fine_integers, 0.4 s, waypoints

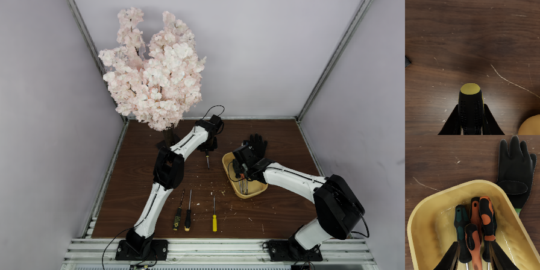R 354 -135 101, 63 -5 -77, -6 -100 2, 35. L 466 44 65, 26 0 -97, 6 -100 1, 23. Camera -116 65 881, 64 0 -77, 0 -100 0
35371,-13501,10062,29193,-805,10474,3490,46551,4387,6522,31107,956,4058,2336

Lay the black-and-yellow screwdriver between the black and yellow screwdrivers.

34180,-15709,12819,30762,-809,5528,3477,45172,4507,7306,29967,-10992,3668,1134
